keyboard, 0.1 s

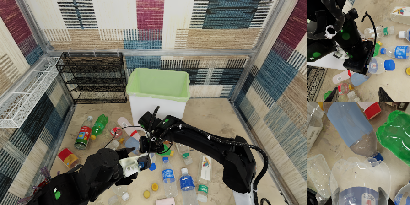R -26 683 358, -36 93 7, 92 34 21, 51. L -59 524 251, 50 53 69, 35 61 -72, 52. Camera 804, 1 71 70, 100 -1 0

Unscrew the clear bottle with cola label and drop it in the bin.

R> d5 r2 w3 k1 e4 x41 L> d2 f2 w2 i2 e2 j3
